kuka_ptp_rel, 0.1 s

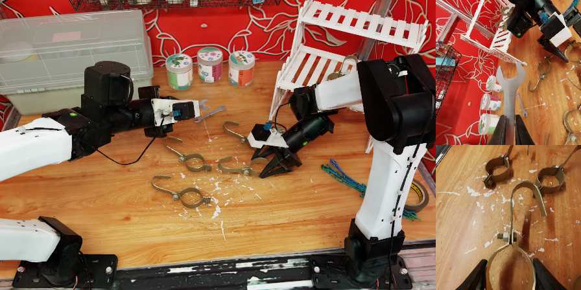R joints 14 108 59 -47 -47 -94, 254 -115 40, -23 71 -67, 96 27 -4, 50. L joints -33 62 38 3 18 64, 277 63 219, 58 -74 -34, -61 -12 -78, 10. Camera -254 -4 708, 65 -1 -76, 0 -100 1

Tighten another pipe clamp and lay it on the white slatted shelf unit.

R: PTP_REL {A1 0.31, A2 -2.59, A3 1.12, A4 -1.88, A5 1.19, A6 5.27}
R: GRIP(7.4)
L: GRIP(0.0)
